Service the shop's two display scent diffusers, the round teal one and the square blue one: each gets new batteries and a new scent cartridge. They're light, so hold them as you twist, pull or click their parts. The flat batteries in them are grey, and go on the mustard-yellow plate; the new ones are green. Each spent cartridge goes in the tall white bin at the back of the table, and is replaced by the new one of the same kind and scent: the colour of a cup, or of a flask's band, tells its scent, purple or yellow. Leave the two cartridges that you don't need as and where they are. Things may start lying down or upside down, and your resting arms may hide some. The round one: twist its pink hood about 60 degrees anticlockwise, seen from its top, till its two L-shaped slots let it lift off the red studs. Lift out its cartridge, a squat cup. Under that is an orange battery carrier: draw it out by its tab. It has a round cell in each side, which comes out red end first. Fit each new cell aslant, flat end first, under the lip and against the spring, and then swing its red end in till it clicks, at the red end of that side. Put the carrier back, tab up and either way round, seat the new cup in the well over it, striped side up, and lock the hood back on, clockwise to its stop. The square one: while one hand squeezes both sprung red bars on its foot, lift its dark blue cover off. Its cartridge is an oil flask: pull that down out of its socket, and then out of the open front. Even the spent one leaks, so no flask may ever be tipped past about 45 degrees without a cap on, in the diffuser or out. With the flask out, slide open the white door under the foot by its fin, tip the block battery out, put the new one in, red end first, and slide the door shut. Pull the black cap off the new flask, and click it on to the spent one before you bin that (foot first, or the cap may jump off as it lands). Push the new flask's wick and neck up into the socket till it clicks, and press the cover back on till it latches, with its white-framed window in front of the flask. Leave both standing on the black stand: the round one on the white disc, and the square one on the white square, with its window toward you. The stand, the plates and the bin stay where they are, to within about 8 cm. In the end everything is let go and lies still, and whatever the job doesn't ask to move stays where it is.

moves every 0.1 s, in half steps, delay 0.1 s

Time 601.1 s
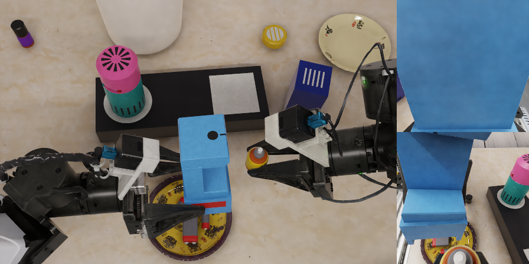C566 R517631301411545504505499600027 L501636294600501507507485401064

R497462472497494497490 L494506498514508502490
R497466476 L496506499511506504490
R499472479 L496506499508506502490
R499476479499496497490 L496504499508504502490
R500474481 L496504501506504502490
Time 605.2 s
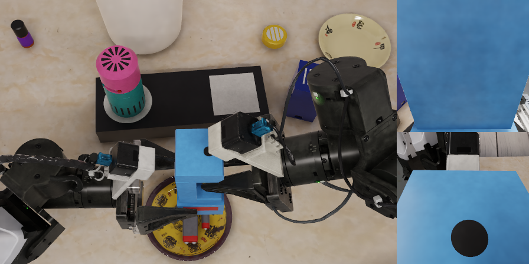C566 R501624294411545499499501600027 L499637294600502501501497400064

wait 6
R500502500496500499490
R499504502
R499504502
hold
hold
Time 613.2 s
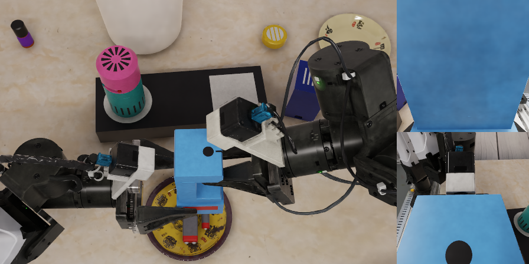C566 R500619295411545497499503600027 L499637294600503502502498400064

R502506501 L500494500
R502506501 L500494500
R502506501 L500494500
R500506500 L500494500
R500506500 L500494500
R500504500 L500494500
R501504498 L500494500
R501504498 L500494500
R500504500 L500494500
R501504498 L502494501
L500494500
R501504498 L502494501
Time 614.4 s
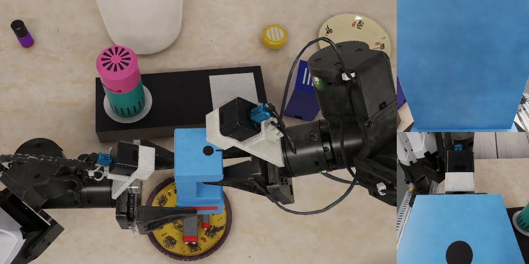C566 R500619295411546498499503600027 L499637294600503502502497400064

R500504500499500497520 L502494501
R501504498499500497520 L500494500
R500504500499500497518 L500494500
R501502498 L501492503
R501502496 L501490503
R501502496 L501490503
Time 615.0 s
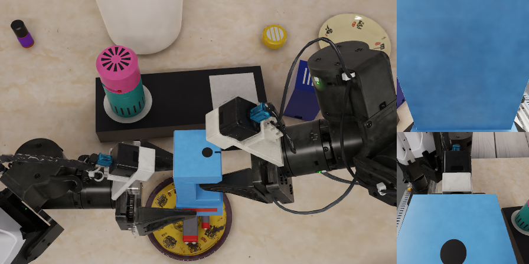C566 R501619295411546499500502600046 L499637294600503501501497400064

R501502496 L501490503
R522492497 L501490503
R539484498 L501492503
R548478495 L501492504
R541488490494498500500 L499490510501494496490
R538498487491500497500 L499490510503496497490
R535506484487498496500 L499490510503494497490
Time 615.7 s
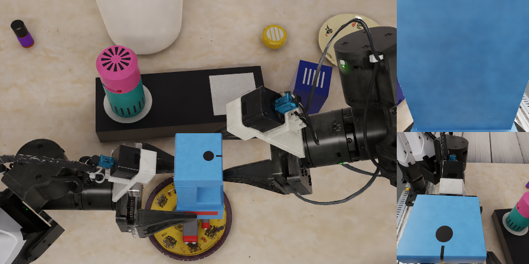C566 R505614297410544501500497600046 L499638293600503499499497400064

R535510482483498494500 L499490510503494497490
R534514480482498492500 L499490510503494497490
R531520476482498492500 L499490508503496497490
R531520476479498493500 L499490508
R530520478479500493500 L499490508
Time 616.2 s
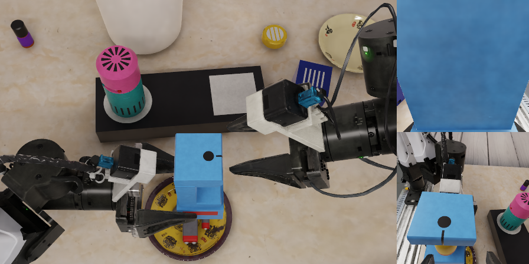C566 R509611298410544502499494600046 L499638293600503499499497400064

R530518478479500493500 L500490506
R523518476481498494500 L501492504
R518522477479498493500 L501494503
R514524477478498495500 L501494503
R513524479478500495500
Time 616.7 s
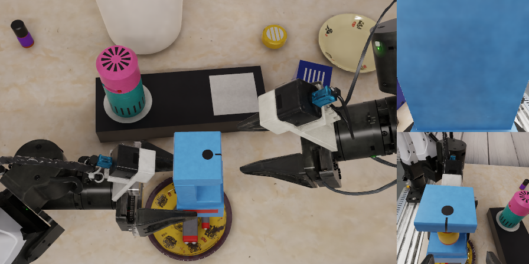C566 R511610297410544502499493600046 L499637293600502500500498400064

R513524481478502495500
R512526483478502495500
R512524483481502494500
R509522484483500494500
R506520487485500495500
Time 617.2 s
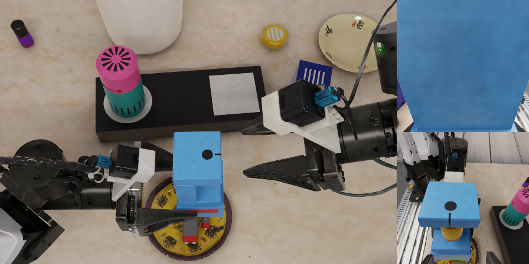C566 R513611296410545500499497600046 L499637293600502500500498400064

R503516491491500497500
R501512496
R500504500
hold
hold
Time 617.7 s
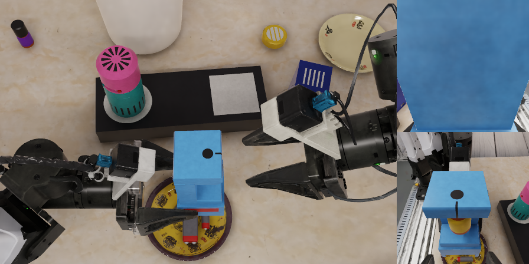C566 R513613295411546497499503600046 L499636293600502500500499400064

R499498502
R499496502
R499496502
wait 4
R516512522501504496508
R532528542501506490508
R546544559499508485505
R533536540498502487500
R535536535501500485509
R539536536503500484508
